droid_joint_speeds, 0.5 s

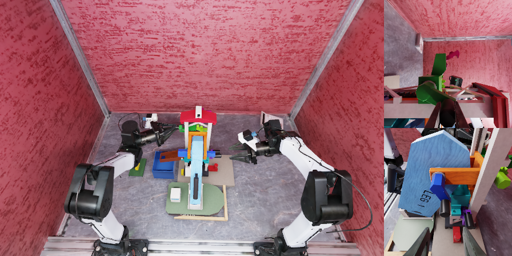R joints 4 96 73 -51 -71 -74, 320 -125 221, 2 94 -33, 100 -2 0, 41. L joints -6 97 51 45 56 -90, 416 122 260, 47 -88 -1, 0 -1 100, 17. Camera -122 37 898, 65 1 -76, 2 -100 1

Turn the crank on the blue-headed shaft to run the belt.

[0.02, -0.01, -0.03, 0.08, 0.01, 0.07, 0.57, 0.00, 0.00, 0.00, 0.00, 0.00, 0.00, 1.00]
